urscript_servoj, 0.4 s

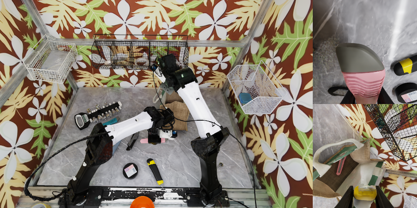R joints 28 117 142 -74 23 -32, 457 -127 341, 71 -6 -71, 53 -61 58, 31. L joints -54 129 115 -76 -1 36, 264 -46 86, 1 1 -100, -100 0 -1, 29. Camera -120 -56 886, 63 0 -78, 1 -100 0
servoj([0.4887, 2.0436, 2.4848, -1.2883, 0.3960, -0.5544]) # right
rq_move(168) # right
servoj([-0.9387, 2.2449, 2.0073, -1.3219, -0.0124, 0.6314]) # left
rq_move(175) # left

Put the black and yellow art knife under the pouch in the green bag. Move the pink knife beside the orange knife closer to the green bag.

servoj([0.4869, 2.0380, 2.5261, -1.2352, 0.3823, -0.5480]) # right
rq_move(255) # right
servoj([-1.0177, 2.4804, 2.3210, -1.4174, -0.0029, 0.8200]) # left
rq_move(255) # left
